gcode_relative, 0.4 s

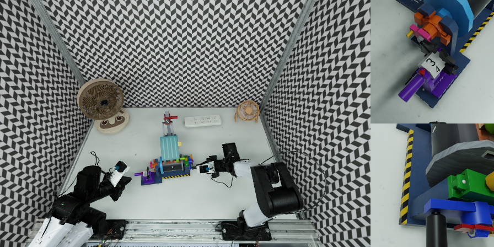R 262 -119 71, 16 85 -51, 87 12 48, 14. L 167 196 146, 57 -52 -64, -67 -74 0, 0. Camera -114 -60 871, 64 1 -77, 1 -100 -1

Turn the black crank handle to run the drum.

T1 G91 G1 X23.5 Y2.7 Z-21.4 A0.2 B-0.3 C-0.1 S0.0
